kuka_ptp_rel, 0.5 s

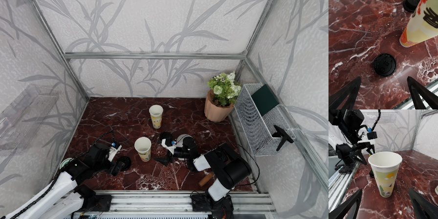R joints 29 94 19 61 -50 -10, 229 -29 130, 17 97 -15, 98 -17 -2, 94. L joints -30 43 28 -41 1 1, 183 196 102, 47 -29 -83, -52 -85 0, 93. Camera -121 -62 894, 64 0 -77, 0 -100 0

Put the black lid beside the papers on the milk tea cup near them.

R: PTP_REL {A1 6.26, A2 13.48, A3 3.86, A4 17.48, A5 5.71, A6 6.60}
L: PTP_REL {A1 -1.99, A2 10.18, A3 -6.97, A4 17.31, A5 -1.08, A6 -1.79}
L: GRIP(83.7)
